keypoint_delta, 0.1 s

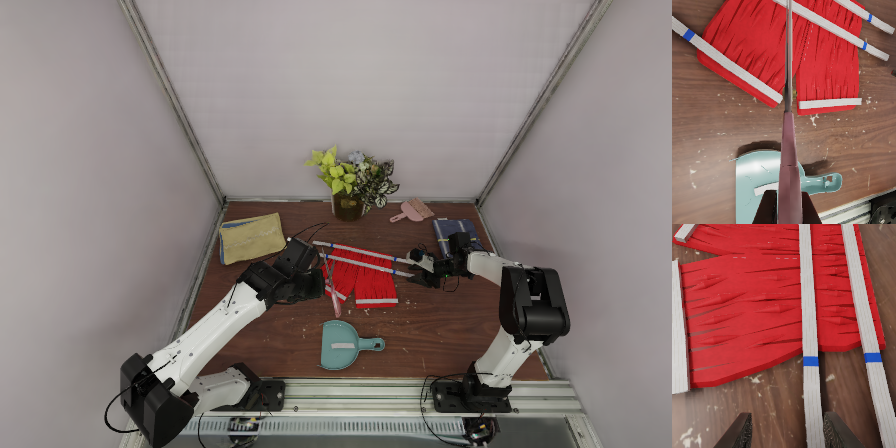R 261 834 453, -71 67 20, 26 -1 97, 40. L -45 694 333, 40 86 33, 91 -42 0, 9. Camera 895, 0 78 63, 100 0 0

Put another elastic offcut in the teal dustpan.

R514504509490488491490491500 L500500500492503500508496500
